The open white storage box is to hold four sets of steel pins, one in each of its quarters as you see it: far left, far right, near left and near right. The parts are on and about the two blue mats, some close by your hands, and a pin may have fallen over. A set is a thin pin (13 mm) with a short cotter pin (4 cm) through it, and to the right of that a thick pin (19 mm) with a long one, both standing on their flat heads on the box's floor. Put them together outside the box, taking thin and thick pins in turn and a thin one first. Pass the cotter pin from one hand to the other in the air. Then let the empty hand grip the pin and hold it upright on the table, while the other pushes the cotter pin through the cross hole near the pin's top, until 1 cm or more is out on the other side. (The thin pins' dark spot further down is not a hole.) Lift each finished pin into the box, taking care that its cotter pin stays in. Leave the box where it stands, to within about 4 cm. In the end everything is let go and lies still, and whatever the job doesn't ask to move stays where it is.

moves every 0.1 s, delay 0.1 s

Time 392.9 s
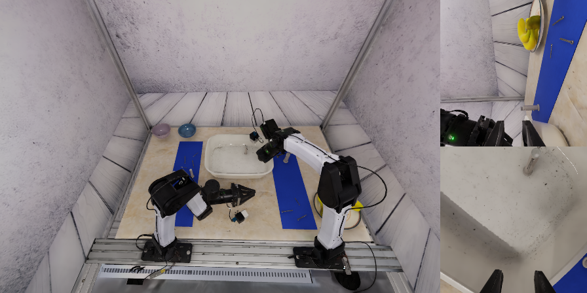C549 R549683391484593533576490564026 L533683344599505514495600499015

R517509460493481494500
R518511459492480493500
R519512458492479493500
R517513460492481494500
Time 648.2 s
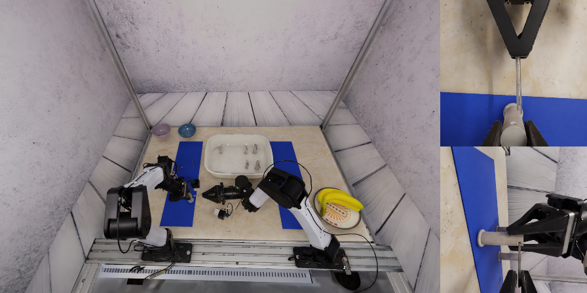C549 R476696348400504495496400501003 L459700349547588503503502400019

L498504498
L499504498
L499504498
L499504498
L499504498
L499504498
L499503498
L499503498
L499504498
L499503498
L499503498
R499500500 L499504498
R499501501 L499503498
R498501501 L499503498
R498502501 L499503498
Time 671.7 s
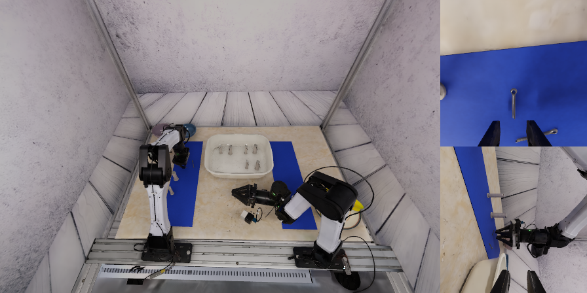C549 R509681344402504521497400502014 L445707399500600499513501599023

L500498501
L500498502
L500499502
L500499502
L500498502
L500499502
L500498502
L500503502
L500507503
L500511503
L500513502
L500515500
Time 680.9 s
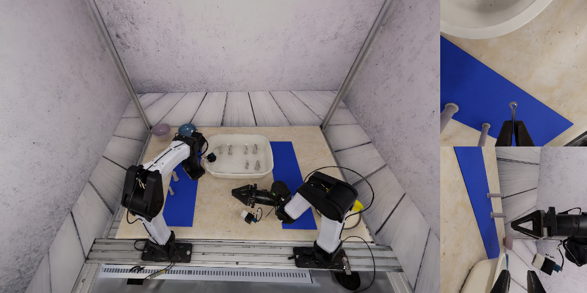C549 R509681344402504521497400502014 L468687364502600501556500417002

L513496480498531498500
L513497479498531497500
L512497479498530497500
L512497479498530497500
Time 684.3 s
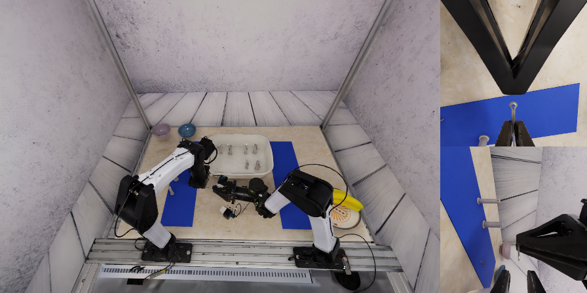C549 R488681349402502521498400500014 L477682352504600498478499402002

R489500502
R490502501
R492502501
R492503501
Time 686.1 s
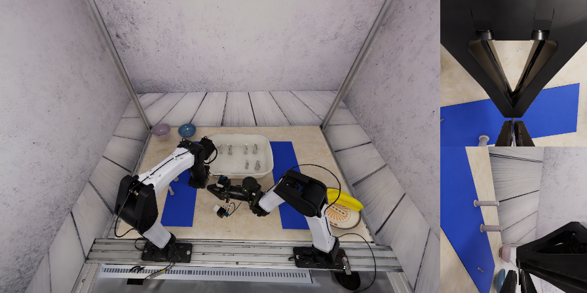C549 R482682350402502522498400501002 L477682351504600498478499402002

hold
hold
hold
R501500500500500500507
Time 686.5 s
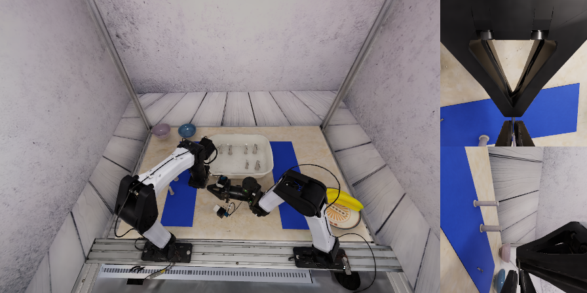C549 R482682350402502522498400501002 L477682352504600498478499402002

hold
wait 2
L500500500500500500514
L500500500500500500513
L500500500500500500508
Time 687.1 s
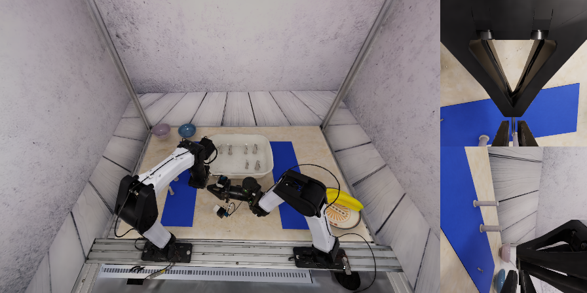C549 R482682350402502522498400501002 L477682352504600498478499402011

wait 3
L499495501
L497490501
L495484502
L494479502
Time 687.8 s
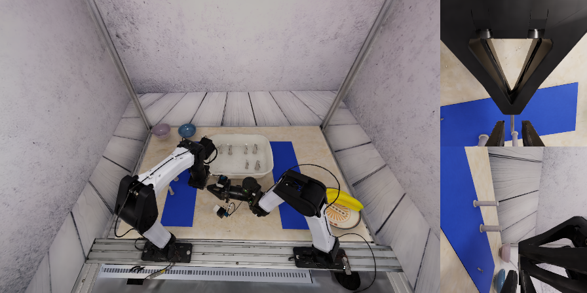C549 R482682350402502522498400501002 L477681351504600498478499402015

L489482502502492499500
L484486502503484498500
L480490501505477497505
L479494501505474496505
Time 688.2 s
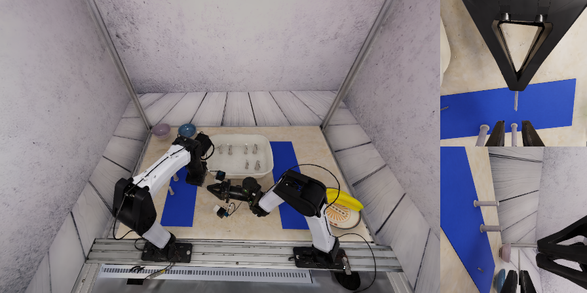C549 R482682350402502522498400501002 L474676353506600501486502401015

L479500502505472496506
L481502506505471496500
L482504508506471496500
L482504509507471496500
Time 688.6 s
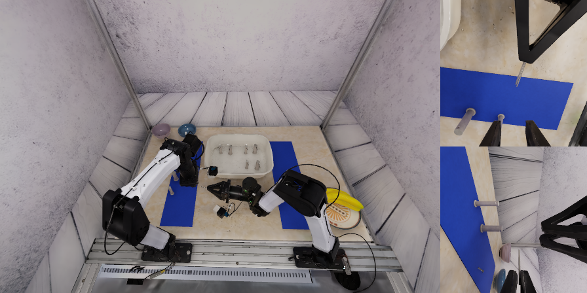C549 R482682350402502522498400501002 L467675352508599507512506401022

L481505509507471496505
L480505510508471496505
L480505512508471496505
L480506512508470496500
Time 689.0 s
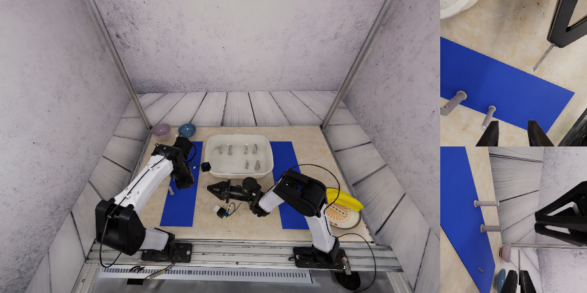C549 R482682350402502522498400501002 L462676352508599513535509407026

L481506513509470496500
L481507512509470496500
L480506513509470496505
L480506514509470496505
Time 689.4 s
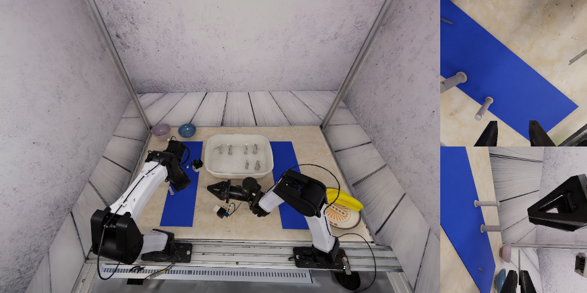C549 R482682350402502522498400501002 L456678353506597521563513423029

L480506514509470497500
L480507513509470497500
L480507513510470497500
L479507513510470497500
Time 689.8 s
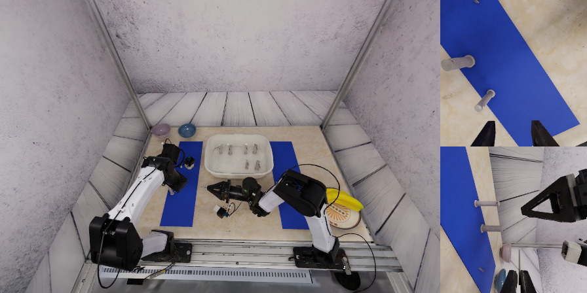C549 R482682350402502522498400501002 L450681354503596528582514444032

L479507514511470497500
L479506515511470497500
L480506514511469497500
L480506514511469497500
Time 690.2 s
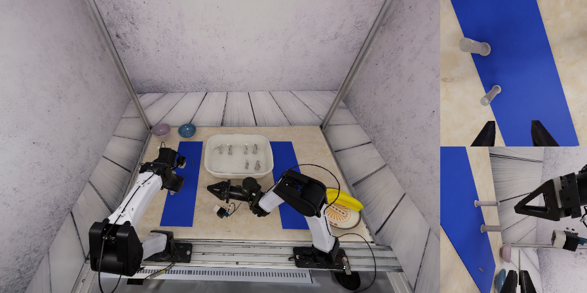C549 R482682350402502522498400501002 L445684355497594533594514469032

L480506514511469497500
L479506513511469497500
L480506513511469497500
L480506512511468498500
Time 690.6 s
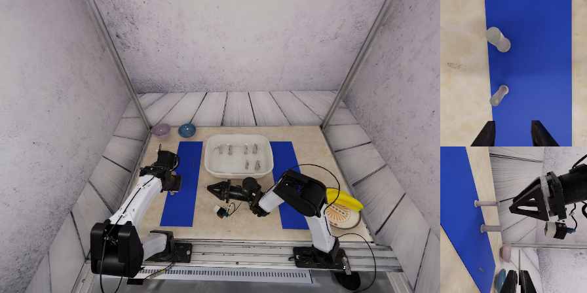C549 R482682350402502522498400501002 L441687356490593536599512497032

L481506512511468498500
L482506511511469498500
L485505510509476499500
L487506509508478499500
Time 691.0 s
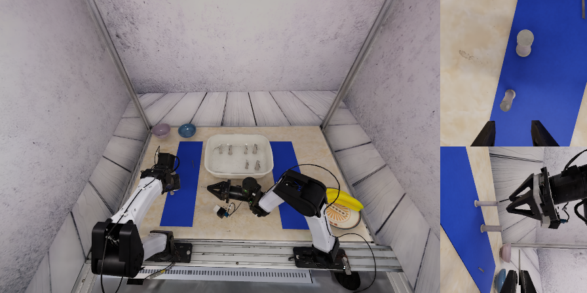C549 R482682350402502522498400501002 L438689358483591539597508524032

L488507509507478500500
L488507508507479500500
L489508507507477500500
L490508506508475499500
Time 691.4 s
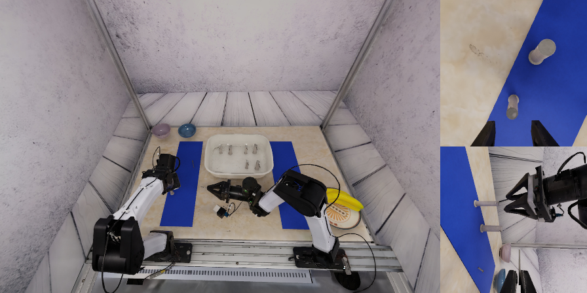C549 R482682350402502522498400501002 L435691358478589539590504542032

L492507506507479500500
L493505505505485501500
L494503505504491502500
L494502505503494502500
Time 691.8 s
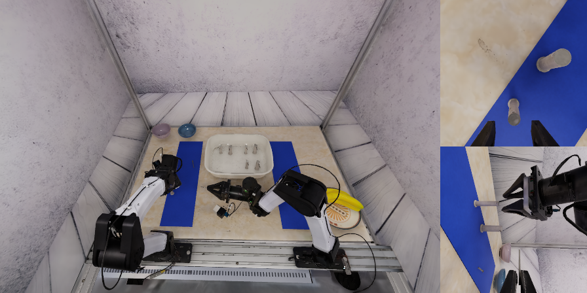C549 R482682350402502522498400501002 L435693359473589538582501557032

L494502504503496502500
L495502504502497503500
L496502503501498503500
L497501502
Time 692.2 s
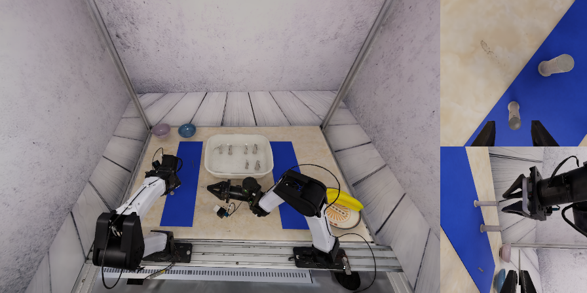C549 R482682350402502522498400501002 L434693360471588539580500560032

L498500501
hold
hold
hold
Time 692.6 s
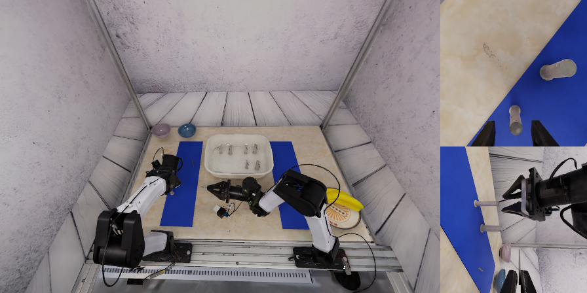C549 R482682350402502522498400501002 L433693360469587539580501561032

hold
L504504498500497499500
L506509496500493499500
L506513496500493499500
L502514498500495500500
L499511500501496500500
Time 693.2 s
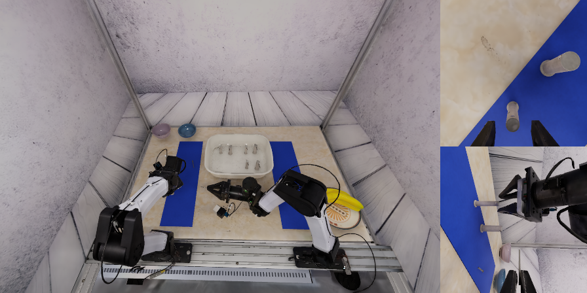C549 R482682350402502522498400501002 L435696359468587537578501563032

L499506502
L500506503
L500507502
L501508501
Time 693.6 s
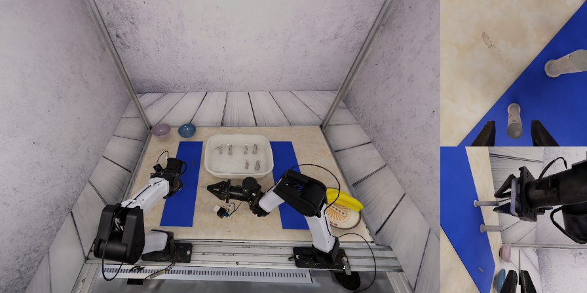C549 R482682350402502522498400501002 L434699359467587537576501565032

L501507501
L501505502
L500503502
L500502501
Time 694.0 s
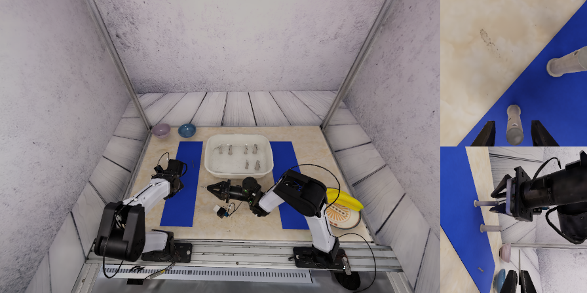C549 R482682350402502522498400501002 L435701359467587537576501565032

hold
hold
hold
R499499500500500500490 L500501499499500500492
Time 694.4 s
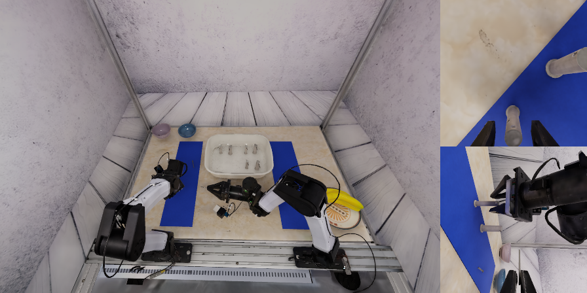C549 R482682350402502522498400501002 L435701359467587538576500565032

L500501499499500500492
L500500500500500500484
L500500500500500500485
L500500500500500500487
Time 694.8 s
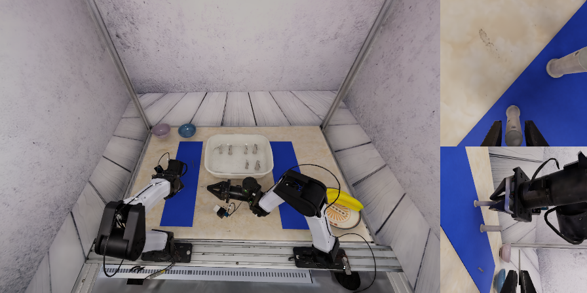C549 R482682350402502522498400501002 L435701359467587537576501565017

L500500500500500500491
L500500500500500500495
L500500500500500500495
L500492500500500500495
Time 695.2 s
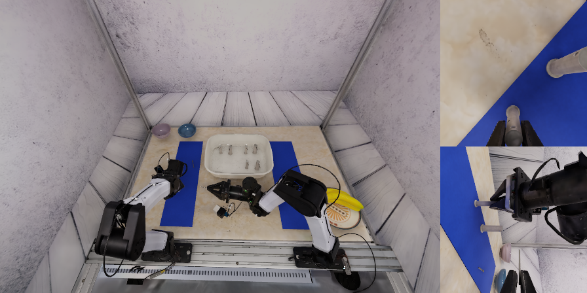C549 R482682350402502522498400501002 L435701359467587537576501565013

L500485500
L505483498500508500490
L510482498501516500490
L515483499502523499490
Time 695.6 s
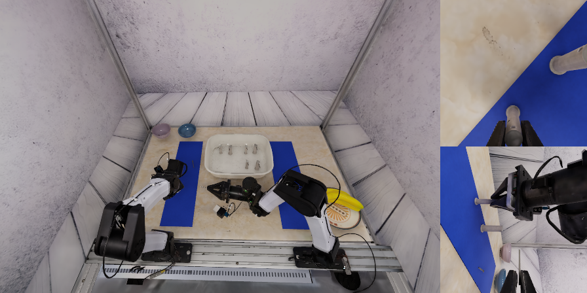C549 R482682350402502522498400501002 L435700358467587536577502564013

L518488498501528499490
L520494495499530499490
L521495494499531499490
L522494496500532498490
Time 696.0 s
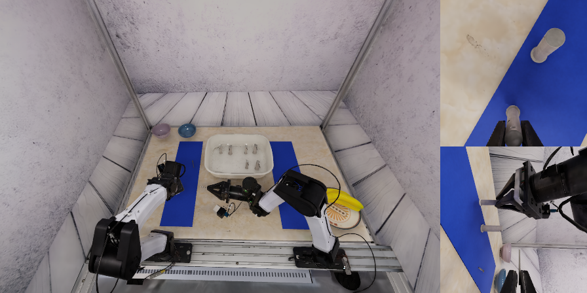C549 R482682350402502522498400501002 L438696357476587544589502545013

L521493496500532498490
L521493497500532498490
L520494496500532498490
R496514499500492500498 L520494496500532498490
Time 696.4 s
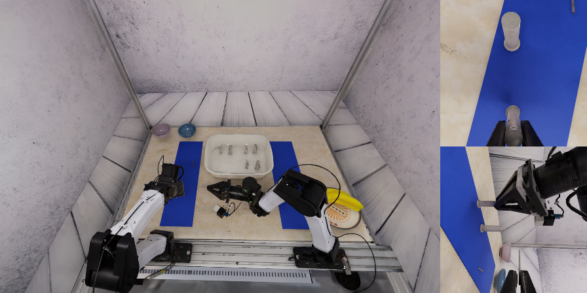C549 R482682350402502522498400501002 L443695355489587548598502518013

R492528497500485499498 L520494496501533498490
R488544495499478498498 L521493496501533497490
R489558492498475495498 L521493496502533497490
R494545488498480496498 L521493496502533497490
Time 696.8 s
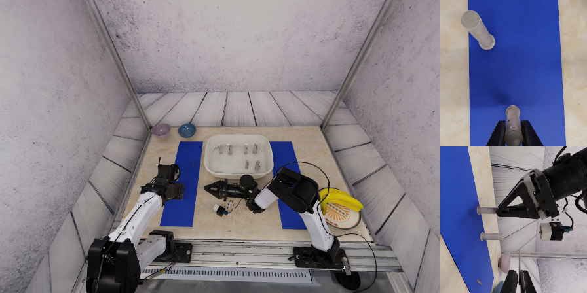C549 R479687351401501510499400500002 L446695353502588547600503491013

R499526486499486498498 L521492497502533497490
R502513488500491499498 L521491497503533496490
R502511492500495499498 L521490498503534496490
R502512495500497499498 L520489500504534496490
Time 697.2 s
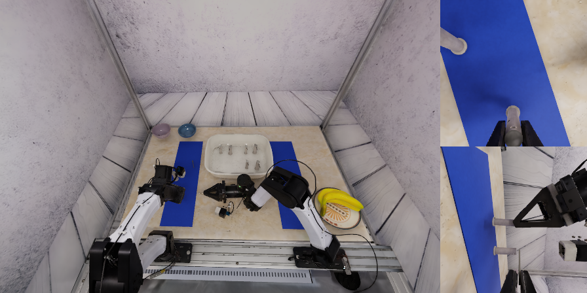C549 R477693349400503498497400501002 L449696350514589542593502465013

R502512496 L520487501504534495490
R502513497 L520485503505534495490
R502512498 L520484503505533494490
R502507499 L519485502505533494490
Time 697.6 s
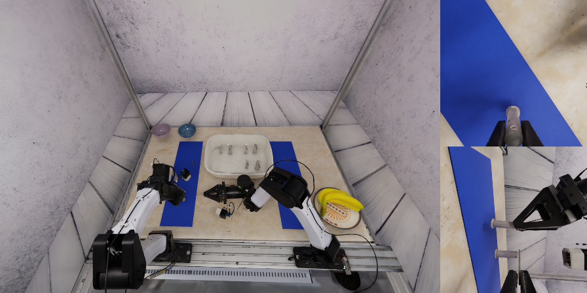C549 R477695348400503495497400500002 L452696349526590534580500440013

R501502500 L518486501505533494490
L518487500505533493490
L517487500505533493490
L516488500505533493490
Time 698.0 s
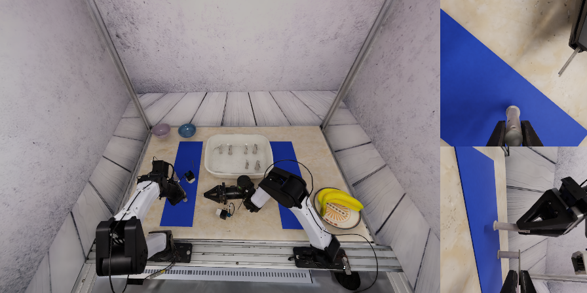C549 R478695348400504495496400500002 L454696348535591524560499420013

L516488500505533493490
L515488500505532492490
L514489500504531492490
L513490499503531492490
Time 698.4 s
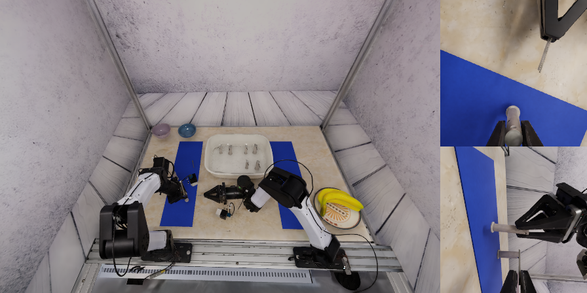C549 R478695348400504495496400500002 L456697348540591513534499406013

L512491499503531492490
R496502500 L511495499503523491490
R492502500 L511499498503514491490
R492502500 L510497498502508491490
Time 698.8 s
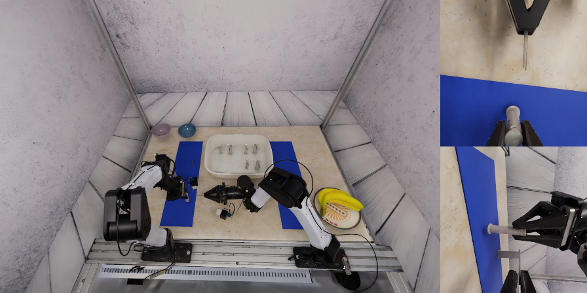C549 R478696348400504495496400500002 L456699348542591502509499400013

R490502501 L510498499502504491490
R487501501 L510500499501502491490
R488500501 L510499499500501492490
R488501500 L510499499500501492490
